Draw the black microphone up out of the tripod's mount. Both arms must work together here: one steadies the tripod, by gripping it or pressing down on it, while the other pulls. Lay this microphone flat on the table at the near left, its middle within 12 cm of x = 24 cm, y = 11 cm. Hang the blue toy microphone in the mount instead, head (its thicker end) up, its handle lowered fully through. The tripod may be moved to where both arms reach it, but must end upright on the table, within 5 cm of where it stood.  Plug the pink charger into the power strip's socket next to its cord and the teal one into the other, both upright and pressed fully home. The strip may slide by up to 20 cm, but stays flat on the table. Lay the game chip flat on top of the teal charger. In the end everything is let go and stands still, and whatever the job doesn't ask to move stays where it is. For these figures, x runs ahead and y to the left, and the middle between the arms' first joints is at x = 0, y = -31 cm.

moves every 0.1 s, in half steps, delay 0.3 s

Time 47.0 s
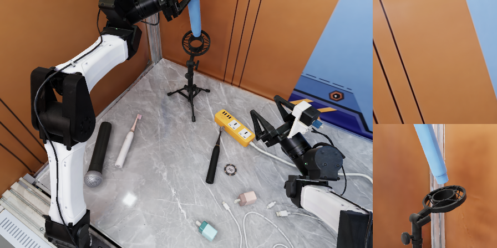C553 R551619356445468577582501558085 L505564405592468524534532411048

L503564526
L504576530
L507592535
L508604542496500500490
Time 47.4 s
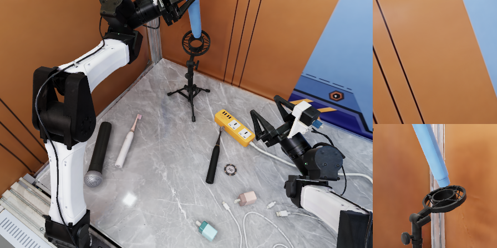C553 R551619356445468577582501558085 L505566405591466522534535413048

L509630552492500502490
L513648562486500504490
L511644558488500503490
L506620547
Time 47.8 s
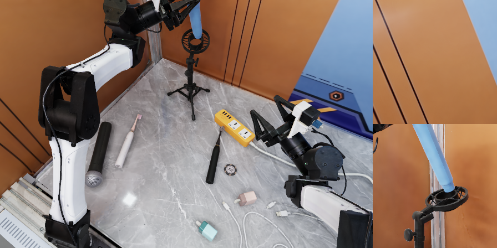C553 R551619356445468577582501558085 L506572407591465521534538414048

L504596539
L503580533503500498490
L503568529
L501562525
